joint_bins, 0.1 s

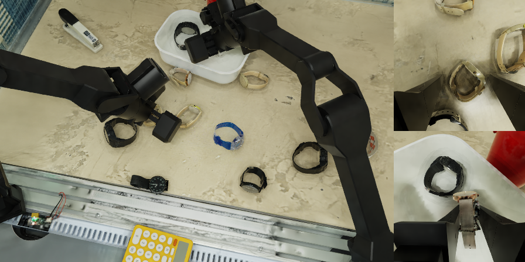R joints -18 145 122 -28 -2 -2, 510 14 42, 49 40 -77, 63 -78 -1, 20. L joints 8 102 50 -14 -10 -20, 276 120 15, 40 -17 -90, -41 -91 -1, 73. Camera -102 -64 710, 45 9 -89, 19 -98 0

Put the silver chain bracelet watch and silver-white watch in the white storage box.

128 128 128 128 128 128 0 128 128 128 128 128 128 210
